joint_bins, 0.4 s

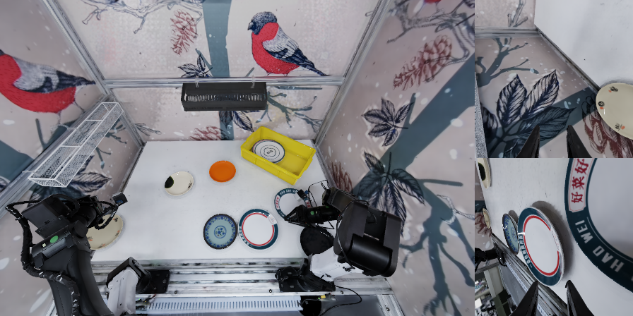R joints -27 91 44 -62 -44 -30, 204 -273 77, 9 74 -66, -2 -66 -75, 31. L joints 44 41 44 -38 16 101, 218 446 242, 75 35 -57, -52 -23 -82, 28. Camera -52 -56 795, 64 0 -77, -1 -100 -1

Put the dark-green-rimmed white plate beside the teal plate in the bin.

125 128 119 134 129 123 84 128 128 128 128 128 128 77
